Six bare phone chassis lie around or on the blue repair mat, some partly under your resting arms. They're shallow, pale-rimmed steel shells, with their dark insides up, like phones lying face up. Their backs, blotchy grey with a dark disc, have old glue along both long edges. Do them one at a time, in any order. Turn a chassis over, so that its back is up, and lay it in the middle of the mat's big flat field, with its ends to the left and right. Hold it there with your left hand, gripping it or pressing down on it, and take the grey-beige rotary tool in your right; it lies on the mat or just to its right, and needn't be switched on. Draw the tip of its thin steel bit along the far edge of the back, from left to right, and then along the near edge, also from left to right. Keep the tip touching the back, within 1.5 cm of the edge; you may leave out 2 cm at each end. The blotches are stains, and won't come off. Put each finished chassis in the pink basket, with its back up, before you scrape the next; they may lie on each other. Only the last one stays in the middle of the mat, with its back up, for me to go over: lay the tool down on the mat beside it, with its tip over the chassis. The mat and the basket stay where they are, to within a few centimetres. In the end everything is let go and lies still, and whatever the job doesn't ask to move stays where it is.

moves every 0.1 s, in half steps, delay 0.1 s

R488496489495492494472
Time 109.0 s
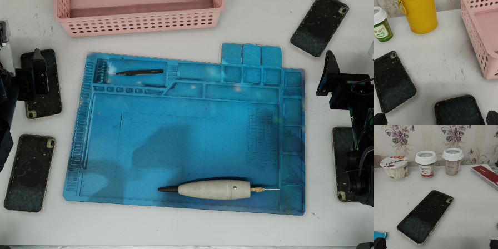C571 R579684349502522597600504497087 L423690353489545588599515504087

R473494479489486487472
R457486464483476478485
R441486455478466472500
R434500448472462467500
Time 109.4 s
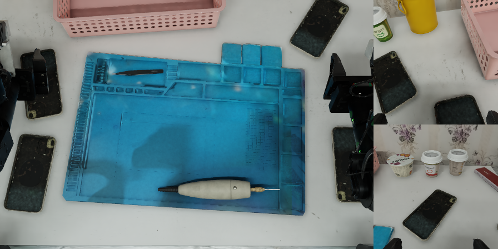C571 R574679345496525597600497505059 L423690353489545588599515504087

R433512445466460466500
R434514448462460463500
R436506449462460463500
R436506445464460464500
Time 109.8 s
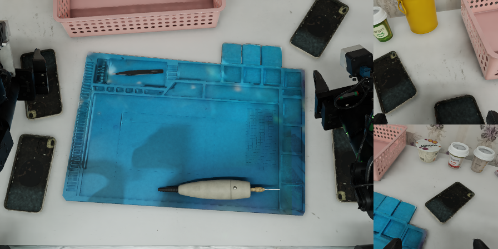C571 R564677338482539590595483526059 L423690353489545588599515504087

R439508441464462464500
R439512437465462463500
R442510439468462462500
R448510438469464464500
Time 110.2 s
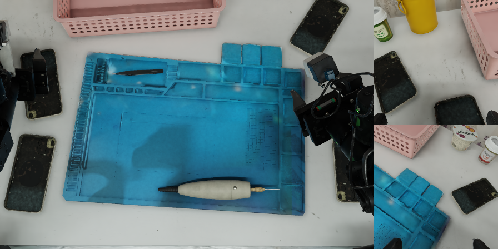C571 R553677330471556578583475549059 L423690353489545588599515504087

R451510441471466462500
R453512442472466463500
R455514443472466463500
R457516443472466463500
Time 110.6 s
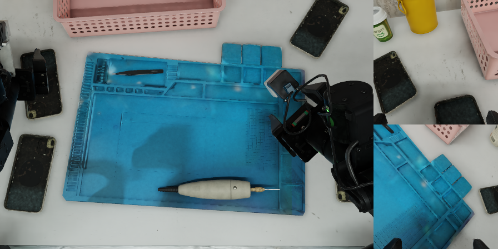C571 R543679321468571563567470568059 L423690353489545588599515504087

R456514444475466463500
R456512444475466463500
R458512445477466464500
R458510445477468464500
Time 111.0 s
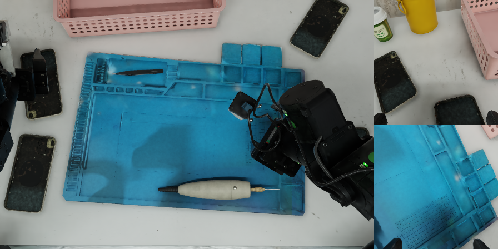C571 R533682313471584546546471584059 L423690353489545588599515504087

R458508445476468465500
R458510445476466465500
R461512448476466465500
R479508461483476473500
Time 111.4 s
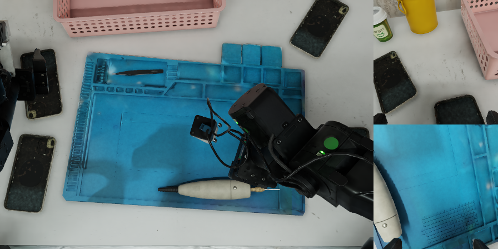C571 R525684306477592532528475593059 L423690353489545588599515504087

R486512465485480477500
R489512467488482479500
R482514470487482481500
R481512474490482483500
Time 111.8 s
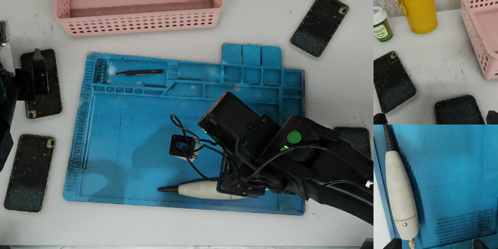C571 R520688300485597521513481597059 L423690353489545588599515504087

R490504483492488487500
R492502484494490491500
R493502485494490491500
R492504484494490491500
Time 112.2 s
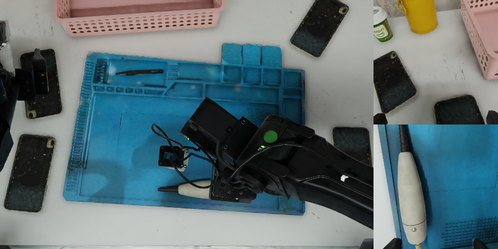C571 R519690298489598517508484598059 L423690353489545588599515504087

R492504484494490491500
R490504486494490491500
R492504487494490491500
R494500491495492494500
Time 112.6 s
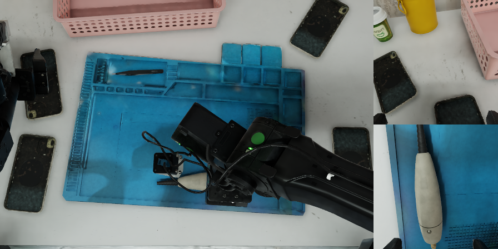C571 R517692297491599515504486599059 L423690353489545588599515504087

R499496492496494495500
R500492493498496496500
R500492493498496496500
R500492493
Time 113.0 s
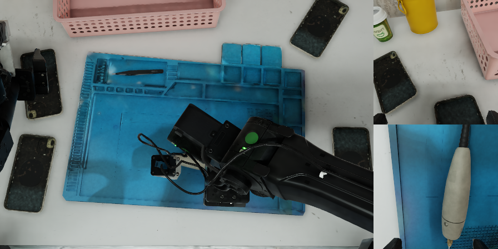C571 R517692297492599514503486599059 L423690353489545588599515504087

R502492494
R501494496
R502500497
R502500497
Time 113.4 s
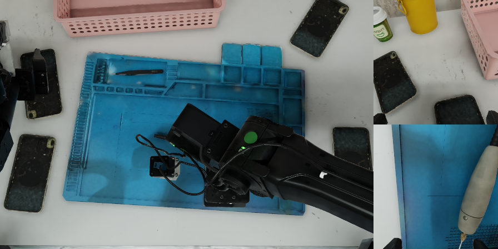C571 R517691296493599514502487599059 L423690353489545588599515504087

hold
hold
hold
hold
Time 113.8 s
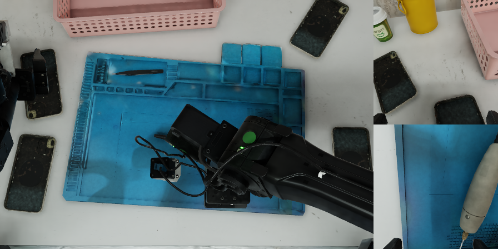C571 R517691296494599513501487599059 L423690353489545588599515504087

R494502523499506502500
R489502546498512503500
R486506564498518503500
R491506567498520503500
R491506557497518505500
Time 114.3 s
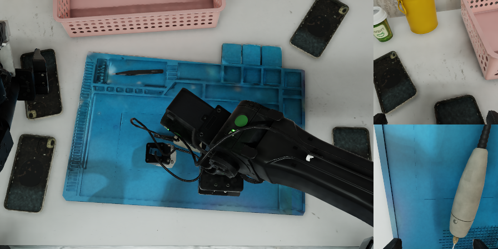C571 R515692303495599513508488599059 L423690353489545588599515504087

R489504546498516506500
R491502537498514506500
R492502531498512506500
R495502528498512506500
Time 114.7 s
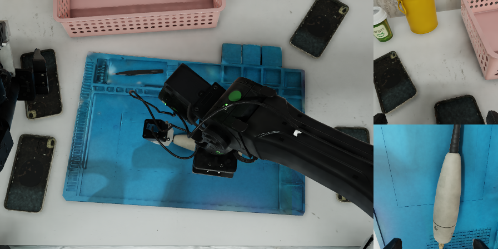C571 R514692309495599512513488599059 L423690353489545588599515504087

R497504525497512505500
R495504524498510503500
R495504524498512503500
R497504522498512503500
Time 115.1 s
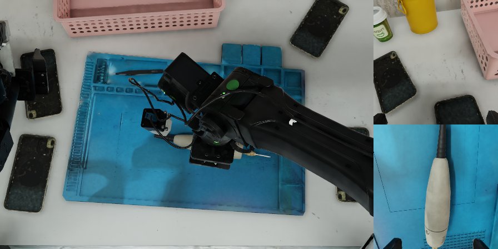C571 R513692312494599512515489598059 L423690353489545588599515504087

R501504516498510503500
R502504511498510503500
R503502507498508503500
R501502506498508503500
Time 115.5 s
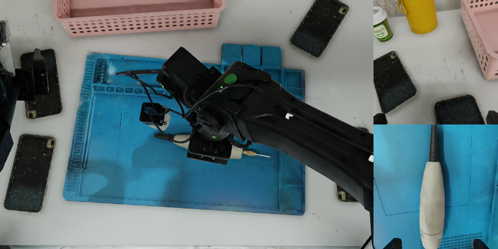C571 R512693314494599512517489598059 L423690353489545588599515504087

R503502507498508503500
R503502507498508503500
R501502506498506503500
hold
hold
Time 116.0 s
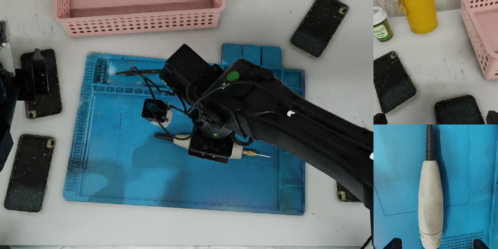C571 R513693314494599511520490598059 L423690353489545588599515504087

hold
hold
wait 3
R504526501494500491500
R508550499489500485500
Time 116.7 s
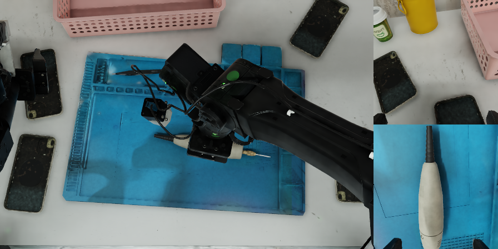C571 R512693315493599511520491598059 L423690353489545588599515504087

R510548497489500485500
R515548493489500485500
R513536492490500486500
R513538492490500486500
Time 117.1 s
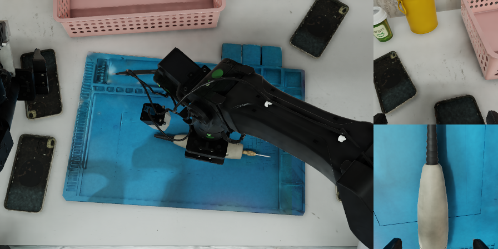C571 R513701314500600504520496598059 L423690353489545588599515504087

R515536493490500486500
R513524492494500491500
R511518495496500492500
R511516495496500492500
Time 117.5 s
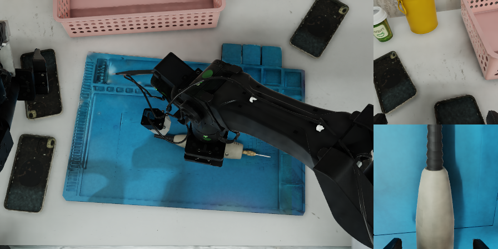C571 R514706314504600501520498598059 L423690353489545588599515504087

R511520495494500491500
R511522495494500491500
R511518495494500491500
R512516494496500492500
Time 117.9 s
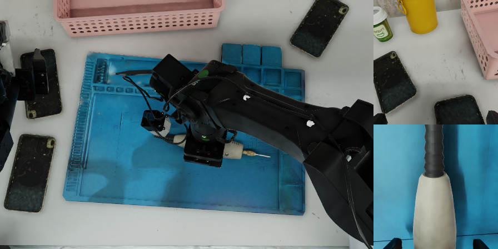C571 R514709314507600498520500598059 L423690353489545588599515504087

R510510493497500493500
R510506493497500493500
R510504493497500493500
R510504493499500494500
R510504493
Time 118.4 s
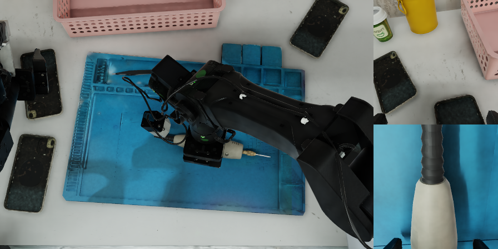C571 R514710314507600498520501598059 L423690353489545588599515504087

R510502493
R510504493
R510502493
R510504493
R510504493
R507502493
R506502495
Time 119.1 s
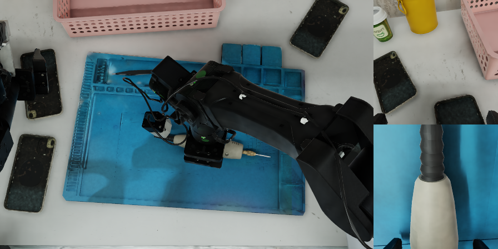C571 R515711313509600497521501598059 L423690353489545588599515504087

hold
hold
hold
hold
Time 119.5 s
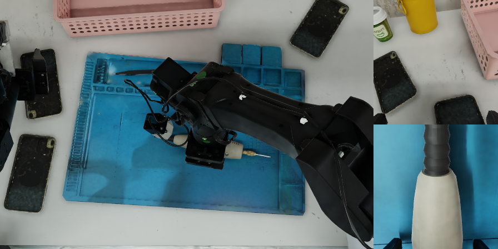C571 R515711313509600497521501598059 L423690353489545588599515504087

hold
R497498500500500500460
R497498500500500500460
R497498500500500500460
R499498502499500502465
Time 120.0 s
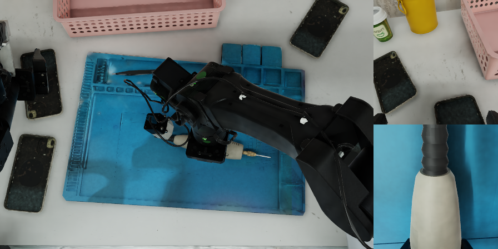C571 R515711313510599497521501598035 L423690353489545588599515504087

R499498502499500502465
R497498500500500500465
R499468502500502500490
R500438503500506500490
R498438506502508501490
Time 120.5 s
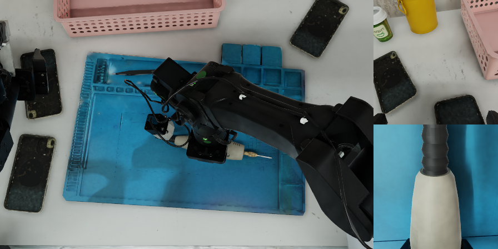C571 R516709313511599496521502598035 L423690353489545588599515504087

R503440507502522504490
R513444506502538504490
R516444509502550504490
R513442512505558506490
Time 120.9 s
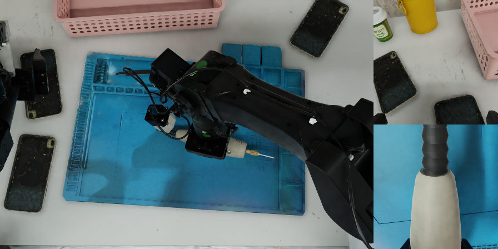C571 R517703313512599494533502594035 L423690353489545588599515504087

R511446513505560506490
R512450511505560506490
R512458511505560506490
R512464511505562506490
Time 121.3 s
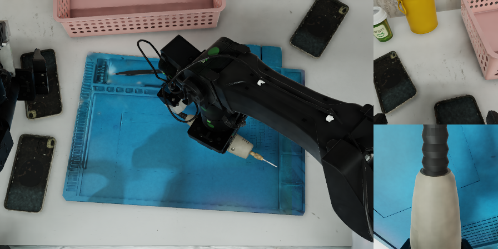C571 R520699315511599492558500581035 L423690353489545588599515504087

R511468513505562506490
R511472513505562506490
R510472514507562507490
R510472514507562507490
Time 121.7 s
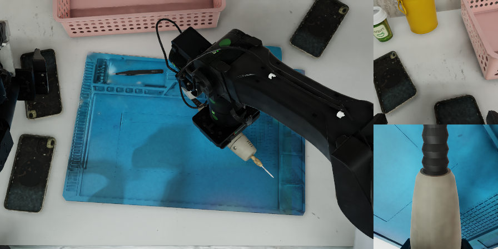C571 R523698316510599490579498561035 L423690353489545588599515504087

R511474513507562507490
R512476511505562506490
R513480509505562506490
R516482509504562505490
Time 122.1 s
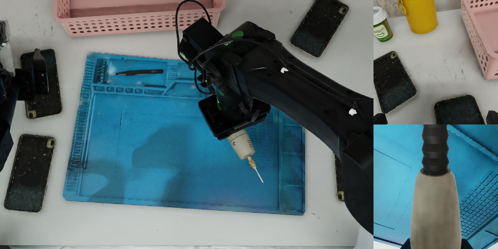C571 R525696318506599490593498536035 L423690353489545588599515504087

R517484507504562505490
R516486509505562503490
R516486509507562505490
R515486510507562505490
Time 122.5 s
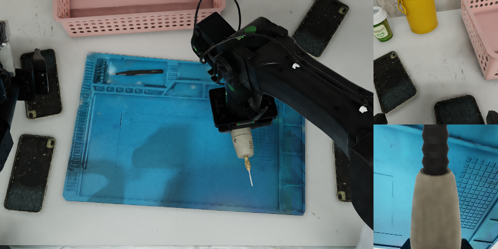C571 R528696318504599489600497508035 L423690353489545588599515504087

R514484515508562506490
R513486516508562506490
R513486516508562506490
R514488515509562504490
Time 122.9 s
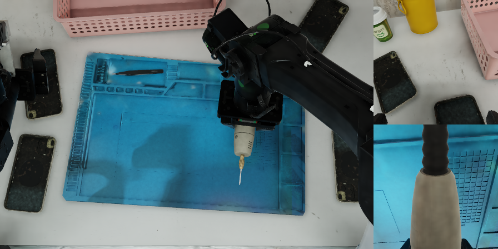C571 R531696319501599488598496479035 L423690353489545588599515504087

R513488516509562504490
R513488516509562504490
R512488518509562504490
R514490518508562503490
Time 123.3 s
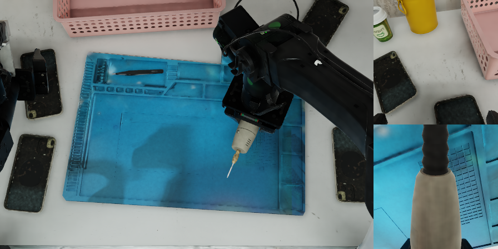C571 R533696320499599490588496452035 L423690353489545588599515504087

R514490518508562503490
R516490516508562503490
R516490516509562504490 L505500469494502498500
R513488516509560504490 L510498441486504495500
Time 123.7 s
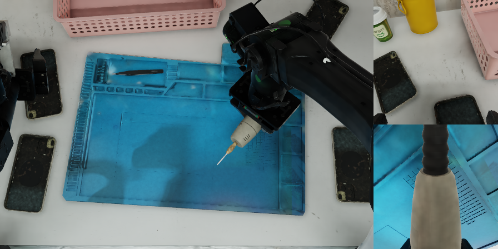C571 R535697321498600490573495432035 L423690353489546588599515504087

R508488516509546504490 L511498439486504495500
R507490515509540504490 L514506429483506493500
R508492513508538503490 L518524417474508491500
R511494513508540503490 L521532397468508490500
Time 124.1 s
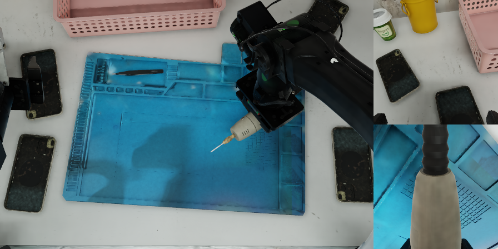C571 R537697322497600492554495416035 L423685344491548587599513503087

R508492513508532503490 L519528418474506491500
R509496511508532503490 L522532415471506492500
R510498514508534503490 L520542406465508490500
R512502514508538503490 L522536393464508489500
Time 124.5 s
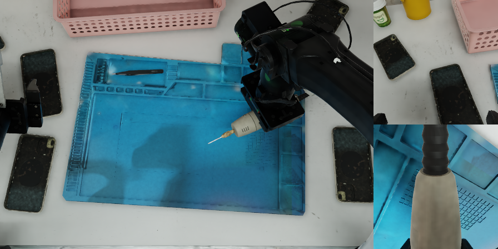C571 R538698322496600492543495410035 L425684334495553585599511499087

R510500514509530504490 L518532412470506491500
R508502513509530504490 L519544408467506491500
R507504515509532504490 L520550403464508492500
R508506516509536504490 L519550393463508491500
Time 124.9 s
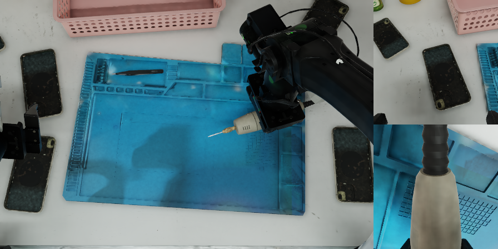C571 R540701322496600493528495404035 L428684321500561579600507495087

R508502516508530503490 L517544411470506491500
R508508516509530501490 L516552418470506491500
R506514516509530501490 L515558427470506494500
R508520513507528500490 L514554432473504493500
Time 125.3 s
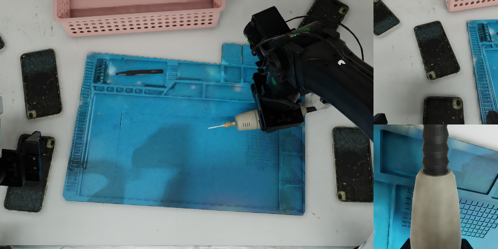C571 R540703323495600495514496401035 L429687310504567574600503492087

R510518514507526500490 L513548440477504494500
R508514516506520502490 L508540454482502494500
R508516513506514502490 L506532467485502497500
R506520509504510501490 L506524477488502496500
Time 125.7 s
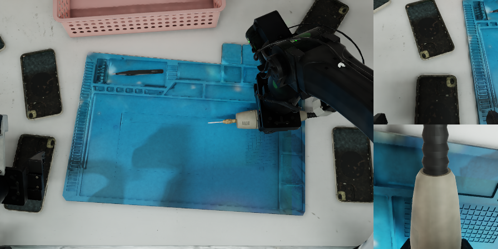C571 R541705324494600497505497400035 L430691304506571570600501490087

R505524506503506500490 L506518485491502496500
R504524508 L505516486492500497500
R504526508 L503514490494500498500
R504526505 L503514490
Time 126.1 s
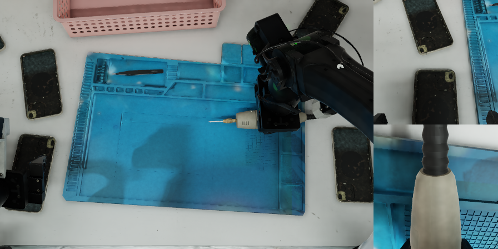C571 R541708324494600498504498400035 L431691303507573568599500490087

R504522505 L501510491
R505516506 L502508494
R505510506 L502504497
R505510503
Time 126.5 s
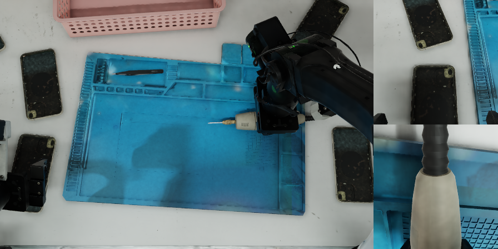C571 R541709325494600498503498400035 L431693302507574567599499490087

R505508503
R506508502
R505506503
R505506503
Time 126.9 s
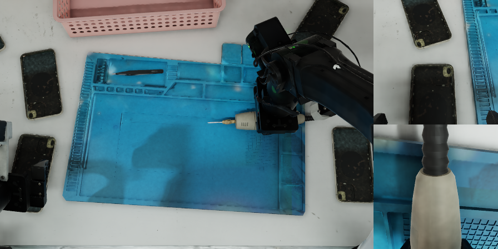C571 R541710325494600498503498400035 L431693302507574567599499490087

R503504502
hold
hold
hold
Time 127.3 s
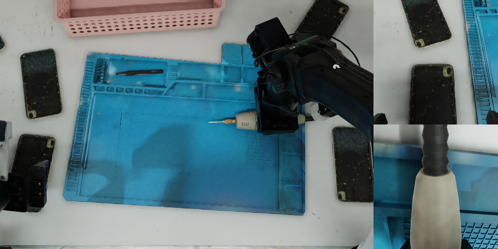C571 R541710325494600498502498400035 L431693302507574567599499490087

R503500500501500498525 L498510496490500500500
R503500500501500498525 L496522492479500502500
R503470500501500498521 L493536485465500504500
R500438500 L493538483459500505500
R499430502 L493520490469500505500
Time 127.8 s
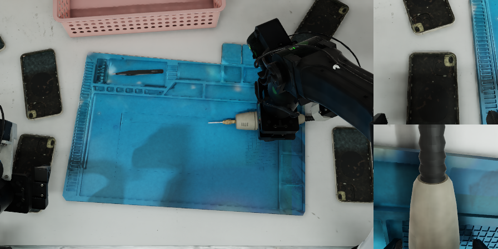C571 R542710324495600497502498400059 L431699300506583556600499490087

R494408508509498504528 L493510495475500504500
R495398504512496504528 L493508495478500504500
R494392501515494503515 L492512494475500504500
R493414500513494502500 L493506495480502503500
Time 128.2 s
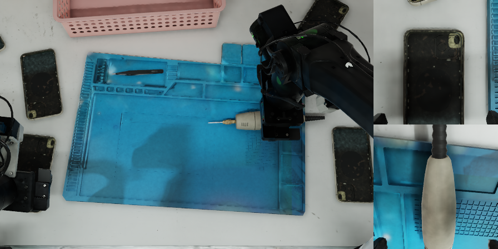C571 R542698326494600502502502400086 L430705297504592539600499491087

R491430499520488502500 L494514491478502504500
R490444500526484501500 L495518487475502504500
R487448501529482504500 L496522482472502505500
R484450506534480504500 L496522488480502503500
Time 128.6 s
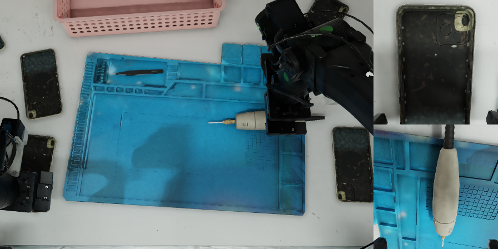C571 R542690326493599511505512401086 L430710294502597524600500492087

R483456510532480503500 L495514497489502502500
R482460512531480505500 L496512502
R481462513529482504500 L497514500494502501500
R485466511524484505500 L498514499
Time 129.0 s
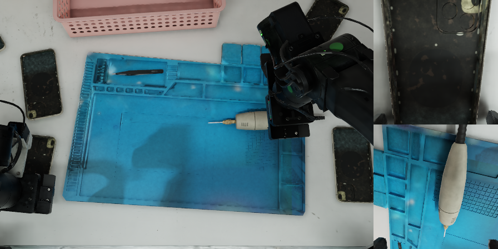C571 R541687326492597521510522403086 L429712293502598519600500491087

R484466513524486505500 L497510498
R484466513524486505500 L497508498
R483464510527484504500 L498506496
R481466509524486505500 L498506496
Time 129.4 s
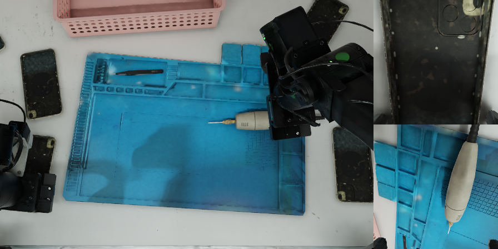C571 R541685327490595528513529405086 L429712293502598519600500491087

R483470510519488504500 L498506496
R485474511515490503500 L496506495
R487480508510490503500 L498506496
R487480505510490503500 L497506498
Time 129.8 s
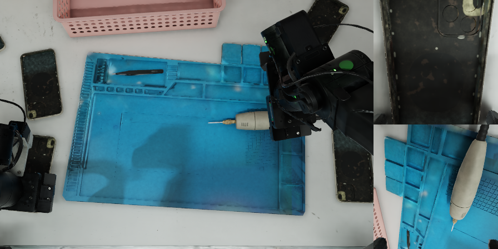C571 R540683327489594533515534407086 L429712293502598519600500491087

R487480505509492501500 L498506496
R489482505509494501500 L498506496
R492486504506496502500 L498506496
R497490505 L498506496
